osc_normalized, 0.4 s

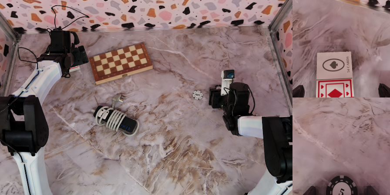R 448 -297 13, 80 1 -60, 2 -100 0, 66. L 592 299 54, 61 14 -78, 27 -96 4, 93. Camera 26 -2 877, 42 0 -91, -3 -100 -1

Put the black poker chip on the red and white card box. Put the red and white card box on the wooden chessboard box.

[0.011, 0.000, 0.012, 0.002, -0.013, -0.001, -0.41, 0.063, 0.020, -0.097, 0.001, 0.044, -0.002, -1.00]
